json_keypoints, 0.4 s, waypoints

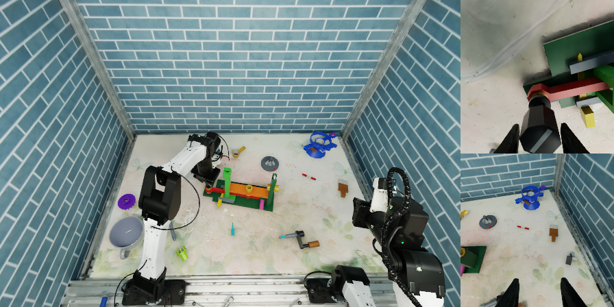R 188 -342 292, 84 -17 -52, -20 -98 1, 42. L 392 148 82, 0 -1 -100, -48 -88 1, 43. Camera -126 62 903, 64 -1 -77, -1 -100 1
{"right": {"points": [88.0, -321.3, 354.1, 194.4, -311.8, 291.4, 182.2, -372.3, 291.8]}, "left": {"points": [392.5, 148.9, 202.3, 377.2, 119.8, 82.6, 407.4, 175.6, 82.0]}}

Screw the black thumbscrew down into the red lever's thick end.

{"right": {"points": [88.0, -321.3, 354.0, 194.6, -311.4, 291.5, 182.2, -372.6, 291.9]}, "left": {"points": [393.3, 147.4, 202.3, 379.8, 117.6, 82.4, 410.4, 174.4, 82.2]}}
